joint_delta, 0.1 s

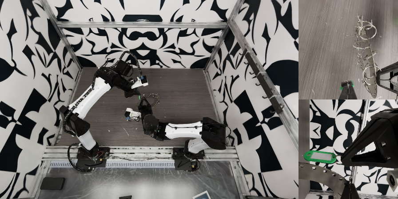R joints 73 78 40 43 64 -102, 239 -14 276, 98 17 2, -5 14 99, 1. L joints -34 98 107 -70 24 39, 282 18 275, 10 -59 -80, -99 -17 0, 2. Camera -189 -33 964, 53 -2 -85, 0 -100 2

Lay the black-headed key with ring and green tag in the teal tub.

R512487491494508527499 L507481483499493478498
